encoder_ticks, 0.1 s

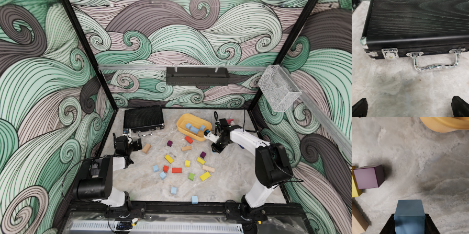R joints 15 102 67 -47 -7 -32, 329 -195 70, 14 15 -98, 74 -67 0, 29. L joints 7 88 25 30 3 -2, 377 335 78, 85 4 -53, 8 -100 5, 93. Camera -116 45 886, 66 1 -76, 2 -100 0
2221,3203,2814,1513,1973,1684,29,2125,3047,2330,2392,2080,2027,93

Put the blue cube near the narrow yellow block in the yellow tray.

2230,3311,3112,1314,1965,1642,0,2125,3047,2330,2392,2080,2027,93
